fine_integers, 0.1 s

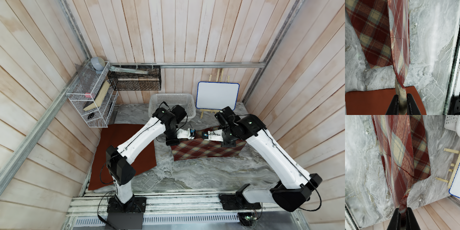R 245 -196 268, 34 -1 -94, 94 -5 34, 9. L 256 39 222, 4 -20 -98, -100 -2 -3, 9. Camera -112 58 902, 64 -1 -77, -2 -100 -1
24480,-19588,26836,20808,19788,3623,932,25584,3856,22196,21485,-21105,2523,936

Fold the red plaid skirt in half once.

27885,-20177,25542,20367,20117,2601,660,27540,4266,20786,21360,-21210,1861,780
